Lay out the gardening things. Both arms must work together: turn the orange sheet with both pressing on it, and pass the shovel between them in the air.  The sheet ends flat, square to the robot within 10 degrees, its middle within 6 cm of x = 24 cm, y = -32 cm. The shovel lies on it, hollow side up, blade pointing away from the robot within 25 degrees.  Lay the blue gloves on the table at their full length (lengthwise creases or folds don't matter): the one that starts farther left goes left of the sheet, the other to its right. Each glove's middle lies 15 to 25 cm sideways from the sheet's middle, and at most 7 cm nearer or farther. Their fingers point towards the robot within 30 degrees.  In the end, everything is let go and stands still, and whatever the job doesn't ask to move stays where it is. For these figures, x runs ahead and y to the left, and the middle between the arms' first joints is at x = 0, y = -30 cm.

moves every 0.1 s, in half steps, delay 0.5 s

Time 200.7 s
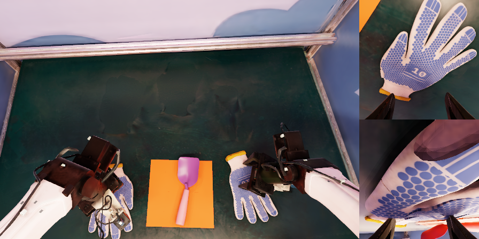C567 R551690282454588511470496405071 L448677266496600499429497430070

R513512479491502491500 L504484502
R513512479491502491500 L506486502
R513512479491502491500 L508486505
R513512481491502491500 L508486505
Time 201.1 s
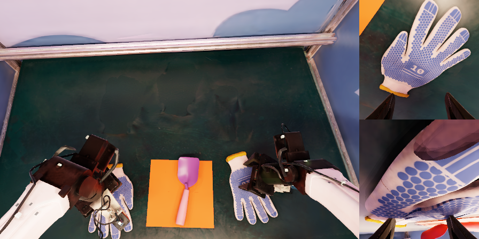C567 R551690282454588511470495405071 L448674266496600499431496428070

R513512481491502491500 L508490505
R513512481491502491500 L506494500
R513512481491502491500 L504498498
R513512481491502491500
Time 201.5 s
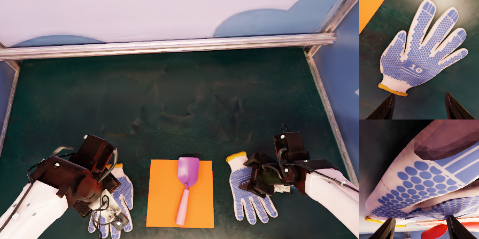C567 R551690282454588511470495405071 L448673265496600498431496428070

R513512481491502491500
R513512481491502491500
R513478481491502491500
R513442481491502491500
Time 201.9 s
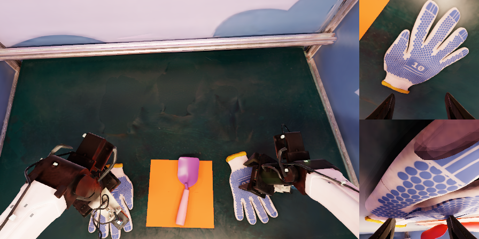C567 R551690282454588511470495405071 L448672266497600499431497427070

R519400481491492491500
R518362497500480496500
R511356513510480501500
R504370506510482503500
